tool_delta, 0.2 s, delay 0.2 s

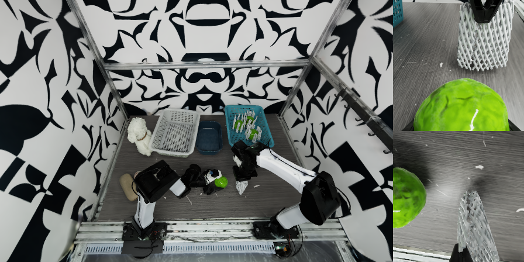R 218 805 337, -6 100 -5, 98 7 16, 2. L 120 867 349, 93 35 13, 14 -1 -99, 67. Camera 907, 0 78 63, 100 0 0

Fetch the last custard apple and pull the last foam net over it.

R513507508496505503498 L502500500500501500489
